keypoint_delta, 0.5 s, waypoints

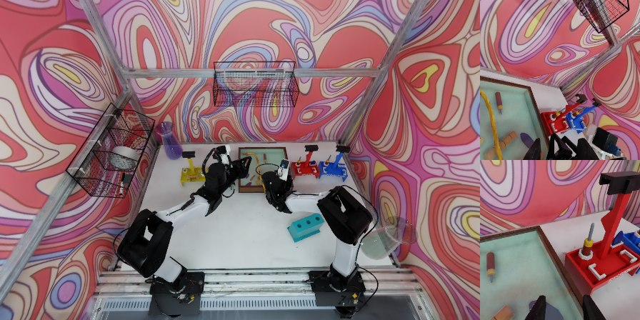R 207 757 557, 43 23 87, 90 -5 -44, 30. L 21 625 521, 61 6 79, 58 -71 -39, 27. Camera 885, -1 77 64, 100 1 0

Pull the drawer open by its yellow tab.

R461494410430542495447545518 L500500500
